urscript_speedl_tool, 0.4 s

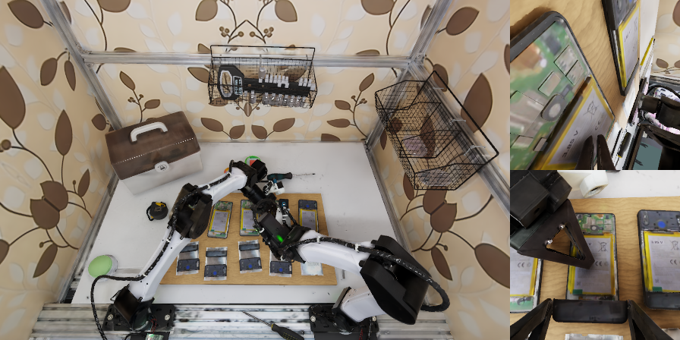R 94 825 386, 5 76 65, 100 -1 -8, 72. L 85 861 446, 67 55 -50, 45 -83 -32, 2. Camera 894, 1 79 61, 100 -1 0

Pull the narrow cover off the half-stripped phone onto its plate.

speedl(in_tool([-0.119, 0.005, -0.037, 0.04, -0.29, 0.04]), a=5) # right
rq_move(170) # right
speedl(in_tool([-0.002, 0.061, -0.058, -0.04, 0.01, -0.02]), a=5) # left
rq_move(201) # left
